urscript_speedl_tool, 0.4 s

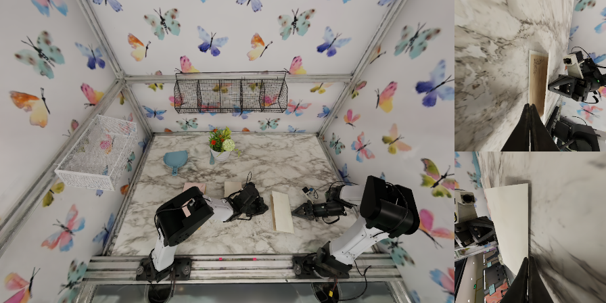R 321 784 263, -81 58 8, 58 81 -5, 0. L 179 766 282, 78 60 18, 62 -78 -4, 0. Camera 796, 0 77 63, 100 0 0

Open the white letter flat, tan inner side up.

speedl(in_tool([-0.001, 0.010, 0.008, 0.00, 0.00, 0.00]), a=5) # right
rq_move(255) # right
speedl(in_tool([-0.019, 0.075, 0.089, 0.12, 0.01, 0.03]), a=5) # left
rq_move(255) # left
